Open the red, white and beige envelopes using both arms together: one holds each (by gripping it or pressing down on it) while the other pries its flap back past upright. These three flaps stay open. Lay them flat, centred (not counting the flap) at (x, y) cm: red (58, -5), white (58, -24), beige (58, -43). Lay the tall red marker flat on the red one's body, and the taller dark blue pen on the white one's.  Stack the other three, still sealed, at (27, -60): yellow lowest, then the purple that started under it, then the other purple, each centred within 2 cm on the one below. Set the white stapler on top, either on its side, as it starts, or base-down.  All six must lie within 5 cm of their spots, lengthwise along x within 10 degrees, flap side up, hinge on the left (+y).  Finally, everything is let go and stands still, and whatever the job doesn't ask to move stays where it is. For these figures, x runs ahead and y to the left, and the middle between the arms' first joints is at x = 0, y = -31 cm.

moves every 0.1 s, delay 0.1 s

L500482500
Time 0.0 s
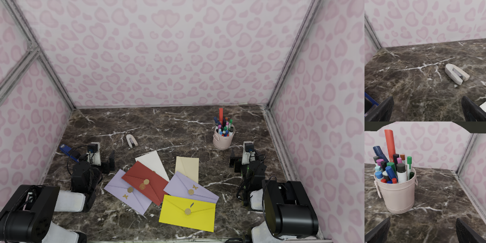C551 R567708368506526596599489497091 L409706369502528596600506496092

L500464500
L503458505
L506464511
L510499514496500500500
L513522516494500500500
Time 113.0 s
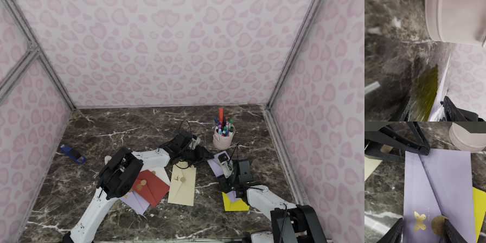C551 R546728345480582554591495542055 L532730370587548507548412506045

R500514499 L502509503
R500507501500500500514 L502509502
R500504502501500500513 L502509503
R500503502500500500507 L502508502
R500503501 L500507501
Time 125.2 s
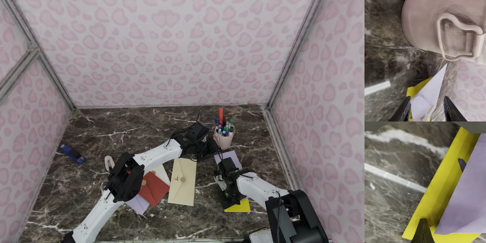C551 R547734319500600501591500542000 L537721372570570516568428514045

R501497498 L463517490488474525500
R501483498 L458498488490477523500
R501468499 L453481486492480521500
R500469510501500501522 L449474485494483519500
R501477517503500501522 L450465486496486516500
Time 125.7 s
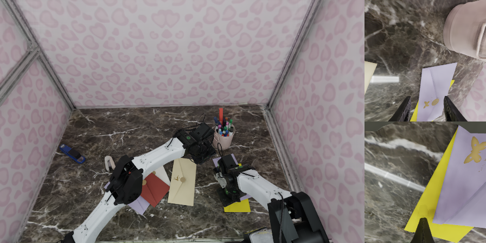C551 R547730320500600501591500542000 L529721368550584520577446535045

R502489520502500500515 L453462486498488513500
R502496515 L460477488498491512500
R501495524502500500540 L456489485496491513508
R500493532504501500540 L451500482495490516508
R500492533505501500521 L451505482495490516500
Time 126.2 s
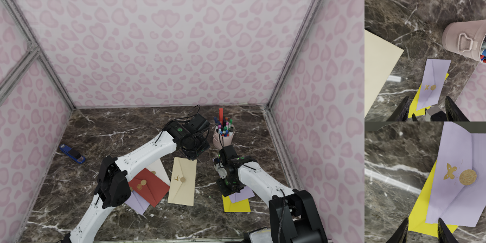C551 R547723329499600505591499541050 L517703364540588525576453545050

R499491537506500500517 L450511483496489515505
R500491539507500500516 L448517483497489515505
R500493537507500500509 L453520486498490513500
R500496525505500500500 L454519489499490513506
R501499512 L454517490500489512506
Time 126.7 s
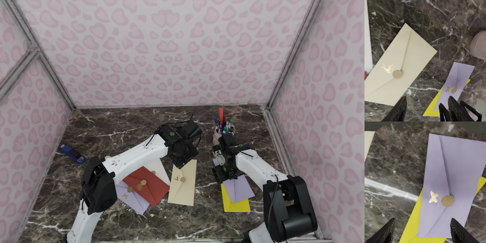C551 R546720342499599512592496539076 L502705355525594523578466553058

R501500506 L458514491500490511500
R502500505 L455513489500489512506
R502500505 L452512489501489512506
R501500505 L455513490500490512500
R501500505 L452512489500489513505
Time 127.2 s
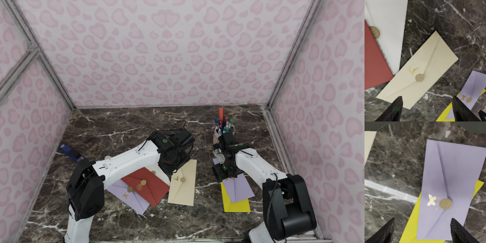C551 R546720343499599513592496539076 L490708349515596524576473559067

R500500504 L449512489500488513505
R500500502 L451513489499489513500
L448512488499489514506
L445512487499489515506
L449512486498490514500
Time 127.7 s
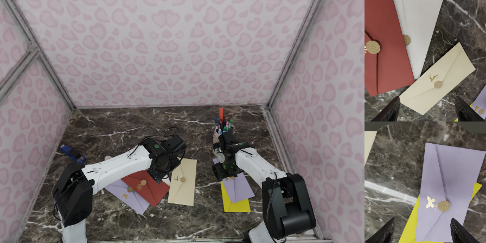C551 R546720344499599514592496539076 L478710345506597525572478566075

L446512485498489515500
L447511485498489515500
L447513485498490515500
L452515487498491514500
L457516488498492513500
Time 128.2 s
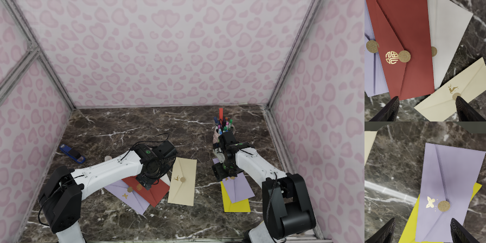C551 R546720344499599514592496539076 L468712340497597525568483571077

L461517489498493513500
L465515491498493512500
L468513493499494511500
L470511494499494510500
L471510493499495510500
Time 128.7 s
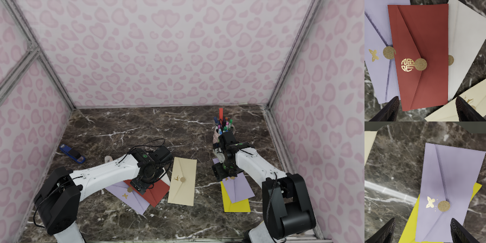C551 R546720344499599514592496539076 L460716337490597524565488575077

L471510494499495509500
L471510493499495510500
L471510493498495510500
L474508494498496509500
L476506495498496509500
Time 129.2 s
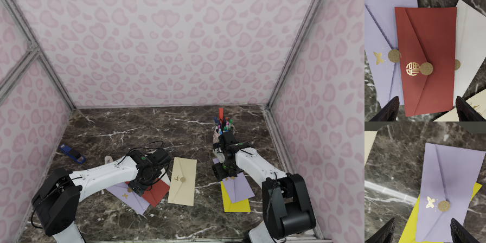C551 R546720344499599514592496539076 L458718336488596524564489576077

L477505495498496509500
L477505494498497509500
L478505494498497509500
L479505494498497508500
L485503495498498506500
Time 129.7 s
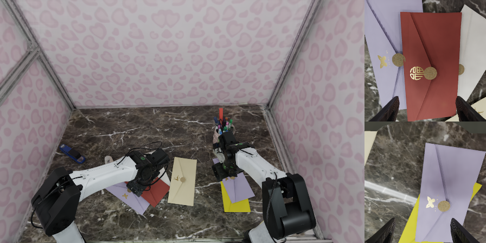C551 R546720344499599514592496539076 L455719336485596524563490577077

L491501496499499504500
L496501498
L499501498
hold
hold
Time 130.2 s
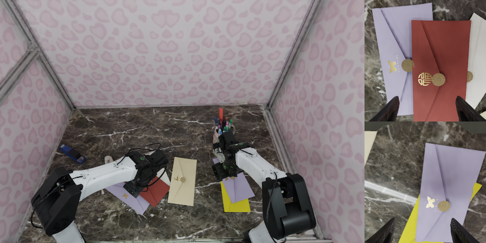C551 R546720344499599514592496539076 L451719335480595522562495579077

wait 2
R506505500498503499500
R512509500495507498500
R517514500493510497495
R520515500492512497495
R513516501495509498495
R507515501498506499500
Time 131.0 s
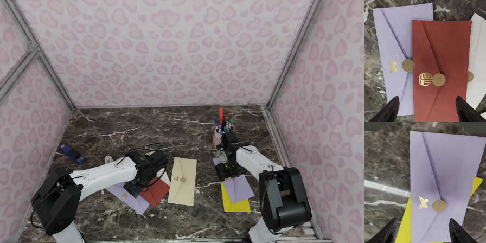C551 R551725344502600507595496532072 L451719335479595522561495579077

R502515501500503499500
R501516500
R501514498
R501513498
R501512499
